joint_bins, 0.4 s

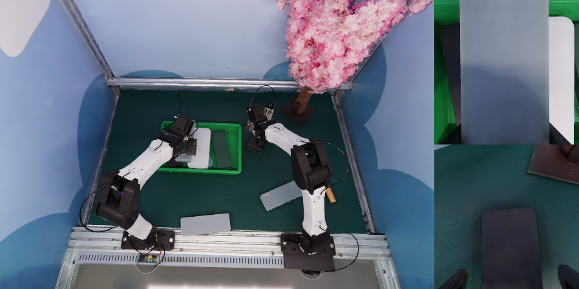R joints 26 126 91 -25 29 39, 506 -165 50, 59 -26 -77, -40 -92 0, 91. L joints -22 94 67 -39 -8 -19, 358 186 109, 42 -1 -91, -2 -100 0, 68. Camera -88 38 989, 46 1 -89, 3 -100 0

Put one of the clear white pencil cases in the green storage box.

128 137 121 144 128 128 255 127 135 109 156 126 127 74
